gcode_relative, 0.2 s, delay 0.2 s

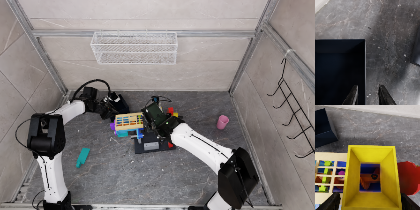R 359 -67 204, 71 10 -70, 15 -99 1, 80. L 499 171 85, 36 -60 -71, -85 -52 1, 30. Camera -115 -77 873, 65 1 -76, 1 -100 0

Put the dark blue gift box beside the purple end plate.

T1 G91 G1 X-10.1 Y-1.4 Z7.2 A-0.1 B0.1 C0.0 S80.0
T2 G91 G1 X0.2 Y0.5 Z1.0 A-0.1 B0.0 C0.1 S29.6
